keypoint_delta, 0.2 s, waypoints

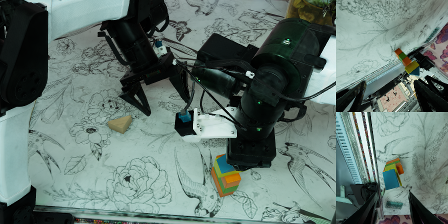R 129 526 268, -2 100 3, 9 -2 100, 60. L 1 571 397, 46 75 -49, 85 -53 -2, 93. Camera 701, 1 83 55, 100 -1 0

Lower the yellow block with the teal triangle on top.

R502500498467502496523498517 L500499500504498500497503500
